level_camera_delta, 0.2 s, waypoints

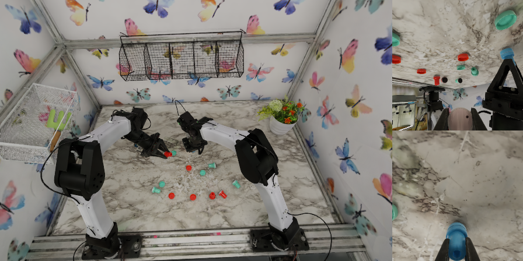R -24 763 502, -12 95 29, 92 -1 40, 17. L -140 685 415, 67 73 -14, 31 -11 94, 26. Camera 808, -1 78 62, 100 1 0

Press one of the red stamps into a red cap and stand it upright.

R496507499500499501483 L500501500500500500474
